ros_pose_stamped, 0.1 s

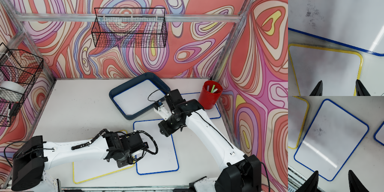R 254 -178 168, 20 23 -95, 61 -79 -7, 51. L 165 15 72, 27 -3 -96, -92 -32 -24, 52. Camera -120 -74 868, 63 0 -77, -1 -100 0
right_pose: {position: {x: 0.2545, y: -0.1779, z: 0.1680}, orientation: {x: -0.938, y: -0.312, z: -0.131, w: 0.079}}
right_gripper: {position: 0.0505}
left_pose: {position: {x: 0.1650, y: 0.0146, z: 0.0718}, orientation: {x: -0.802, y: 0.581, z: -0.119, w: 0.066}}
left_gripper: {position: 0.0517}

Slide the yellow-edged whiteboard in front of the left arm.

right_pose: {position: {x: 0.2627, y: -0.1424, z: 0.1633}, orientation: {x: -0.911, y: -0.377, z: -0.130, w: 0.105}}
right_gripper: {position: 0.0514}
left_pose: {position: {x: 0.1320, y: 0.0345, z: 0.0589}, orientation: {x: -0.801, y: 0.585, z: -0.086, w: 0.094}}
left_gripper: {position: 0.0520}
